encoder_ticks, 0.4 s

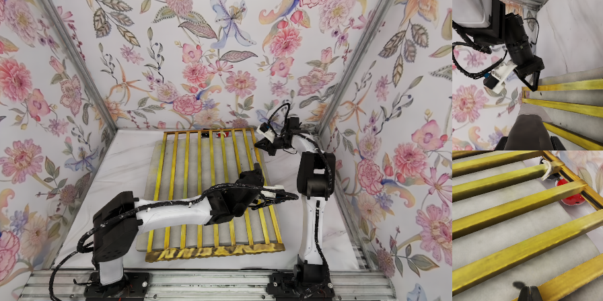R joints -3 141 116 -37 -56 -57, 558 -199 98, 31 81 -49, 93 -36 0, 0. L joints -67 110 80 6 -34 63, 299 -162 221, 82 -47 -33, -39 -3 -92, 33. Camera -126 -41 842, 66 -1 -75, 0 -100 1
2008,3652,3368,1628,1406,1394,0,1283,3295,2963,2111,1657,2762,33

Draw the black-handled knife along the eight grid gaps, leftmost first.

2013,3660,3362,1619,1445,1391,0,1371,3383,3028,2176,1772,2812,0
